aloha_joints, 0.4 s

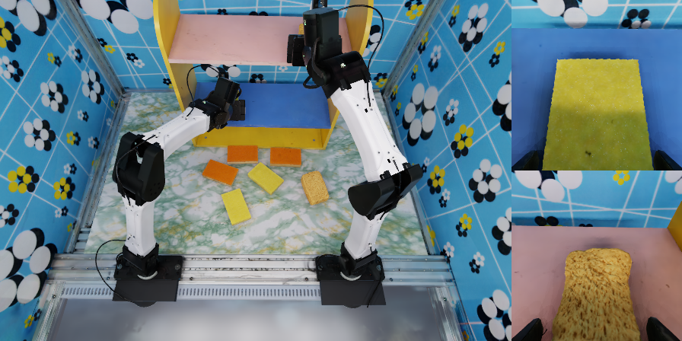R joints 24 106 128 -48 24 10, 486 -161 430, 92 -4 -40, -4 -100 1, 80. L joints -29 118 97 -24 -20 -20, 510 80 160, 74 -2 -68, -3 -100 0, 87. Camera -151 -25 899, 49 1 -87, 0 -100 0
[-0.514, 2.059, 1.684, -0.427, -0.349, -0.342, 0.92, 0.426, 1.845, 2.234, -0.833, 0.416, 0.181, 0.85]

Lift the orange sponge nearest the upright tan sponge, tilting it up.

[-0.514, 1.900, 1.578, -0.416, -0.243, -0.420, 0.93, 0.455, 1.730, 2.211, -0.916, 0.407, 0.174, 0.85]
